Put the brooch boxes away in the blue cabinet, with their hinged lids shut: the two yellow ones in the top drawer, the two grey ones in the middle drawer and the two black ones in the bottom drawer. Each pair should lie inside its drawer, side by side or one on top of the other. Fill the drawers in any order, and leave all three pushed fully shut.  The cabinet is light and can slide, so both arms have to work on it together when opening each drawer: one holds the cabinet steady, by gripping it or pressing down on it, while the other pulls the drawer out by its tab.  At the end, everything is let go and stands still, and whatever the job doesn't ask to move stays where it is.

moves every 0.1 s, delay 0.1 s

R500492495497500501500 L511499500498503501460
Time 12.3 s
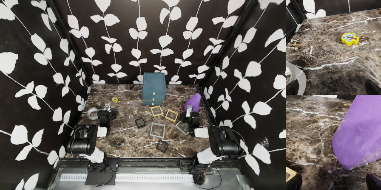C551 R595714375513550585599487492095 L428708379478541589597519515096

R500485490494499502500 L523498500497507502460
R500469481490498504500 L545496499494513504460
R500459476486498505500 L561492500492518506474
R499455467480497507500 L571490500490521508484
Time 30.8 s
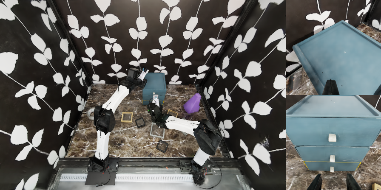C551 R525683383505535594600498495037 L508661419557550565575499434000

hold
R500497508 L501505501
R499493516498500500500 L502511503
R499490525497500500500 L502513503
R502492530495500498500 L502510504
R506500530493500497500 L502508504503501499500
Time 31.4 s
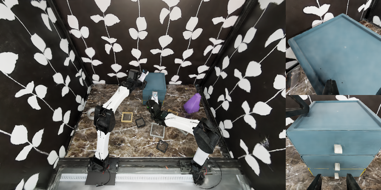C551 R522678388504533594600502496037 L508666418557552564575498434000

R506507527491500496500 L502506505503501499500
R505512521492499495500 L501510503501500500500
R505513518493499495500 L500516502498500501500
R506513515495499495500 L499523501496500502500
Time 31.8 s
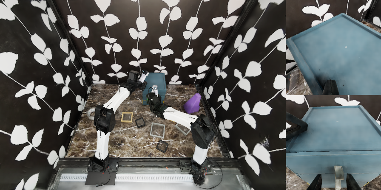C551 R523675397505536593600502494037 L509667419558550565575499434000

R506511516496499496500 L498530500494499504500
R506509511496499496500 L498530500494499504500
R506507506497499497500 L498530500493499504500
R505506502497499497463 L498530499493499504500
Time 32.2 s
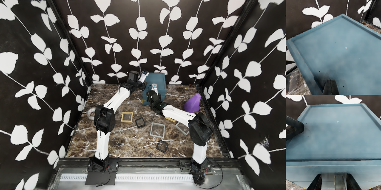C551 R523677401505538592600502494037 L509667419558549565575499434000

R505506501497499496463 L498529499493500504500
R503506501498499497484 L497529498493500504500
R503506501498499497487 L497529498493499504500
R502506501498499497487 L497528498493499504500
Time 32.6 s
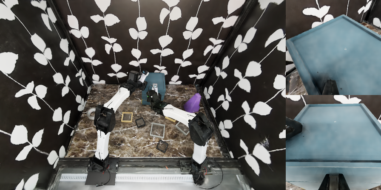C551 R524677401505539592600501494014 L509667420558549565575499434000

R502506500498499497487 L498528497493500504500
R505505489498499497490 L497528497492500504500
R507503477498499497490 L497527497493500504500
R508504460498499497490 L497527497493499504500
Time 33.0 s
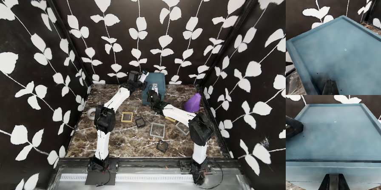C551 R523677401504539592600501495014 L509667420558548566575499434000

R510504447498501497490 L498527496493500504500
R510504441498502496490 L497527496492499504500
R510504440498503496490 L496527496492499504500
R510504440498504496490 L496527496492499504500
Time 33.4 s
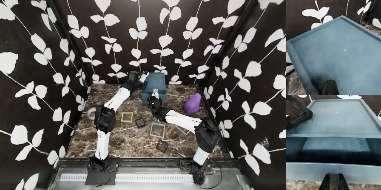C551 R523677387501539592600502498014 L510667420559548565575499433000

R510505440498504496490 L496527496492499504500
R511505442498504496490 L496527496492499504500
R512506444498504496490 L496527496492499504500
R513507454498504496490 L496527496492499504500
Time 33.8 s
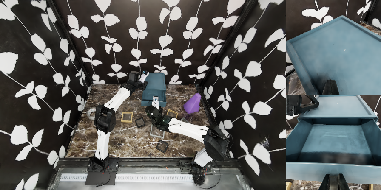C551 R522677371501539592600502498014 L510667420559548565575499433000

R513508463499504496490 L496527496492499504500
R514507477499504496490 L496527496492499504500
R515507485499504496490 L496527496492499504500
R515507490499504496517 L496527496492499504500
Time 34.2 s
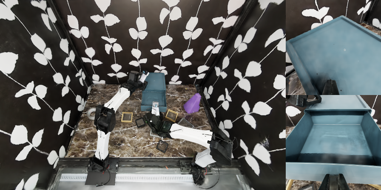C551 R521677362501539592600502498014 L510667420559548565575499433000

R515507491499504496517 L496527496492499504500
R515507492499504496515 L496527496492499504500
R511501494501504499500 L497527496492499504500
R507496496502503502500 L496527496492499504500
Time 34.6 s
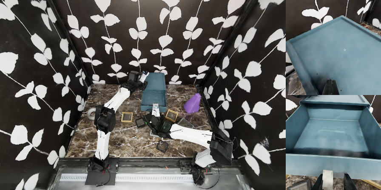C551 R523680360503541591600497498029 L510667420559548565575499433000

R507496498502503501500 L496526496492499504500
R503493496502503501500 L496527496492499504500
R499491494 L496527496492499504500
R496489493 L496527496492499504500
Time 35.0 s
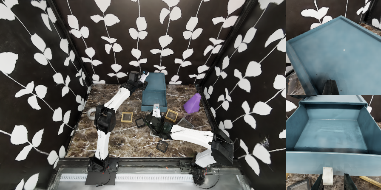C551 R524679359504541591600498496030 L510667420559547565574499433000

R494487494 L495527496492499504500
R494487498 L496527496492499504500
R494489500 L496527496492499504500
R493492501501499503500 L496527496492499504500
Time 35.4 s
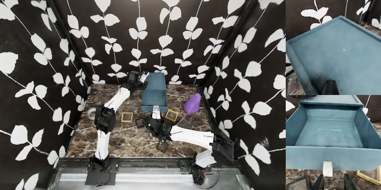C551 R524678356507540591600495494030 L510667420559547565574499433000

R493492502501499503500 L496527496492499504500
R493492502501499503500 L496527496492499504500
R493492502501499503500 L496527496492499504500
R493492502501499503500 L496527496492499504500
R494494502 L496527496492499504500
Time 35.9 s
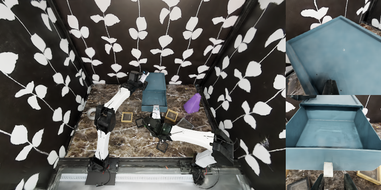C551 R524677356507540592600496494030 L510667420559547565574499433000

R496498501 L496527496492499504500
R497500500 L496527496492499504500
R497501500 L496527496492499504500
R497501500 L496527496492499504500
R498501500 L496527496492499504500
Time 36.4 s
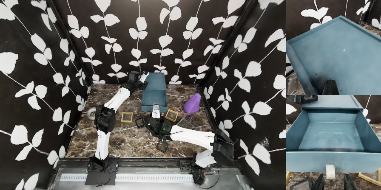C551 R523676357506539592600498494030 L510667420559547565574499433000

R498501500 L496527496492499504500
R499501500 L496527496492499504500
R499502500 L496527496492499504500
R499502500 L496527496492499504500
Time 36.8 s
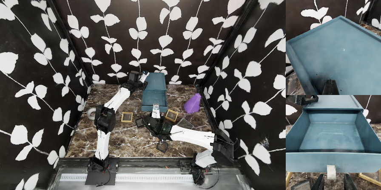C551 R523676357506539592600498494030 L510667420559547565574499433000

R499502500 L496527496492499504500
L496527496492499504500
L496527496492499504500
R500494495 L496527496492499504500
R499487490 L496527496492499504500
R489490482499500495500 L496527496492499504500
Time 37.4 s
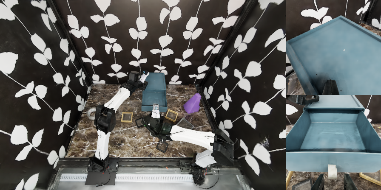C551 R522675356505539592600498495030 L510667420559547565574499433000

R481495477498501492500 L496527496492499504500
R472515482498501487500 L496527496492499504500
R468537489497502483500 L496527496492499504500
R468554504496502482500 L496527496492499504500
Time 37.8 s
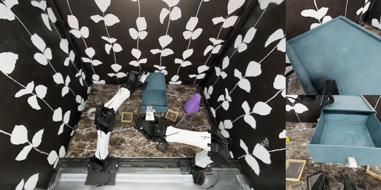C551 R511673350502541591600495500030 L510667420559547565574499433000

R465557515495501484500 L496527496492499504500
R463553526493502489500 L496527496492499504500
R461550532490502493500 L496527496492499504500
R461547541483504498500 L496527496492499504500
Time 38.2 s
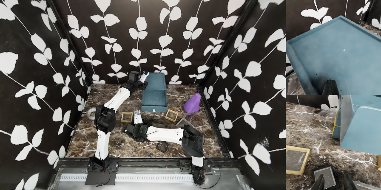C551 R496691354507546588598481502030 L510667420559547565574499433000

R464548545476506501500 L496527496492499504500
R472545543470507505500 L496527496492499504500
R482546535466508507500 L496527496492499504500
R497545520467506507500 L496527496492499504500
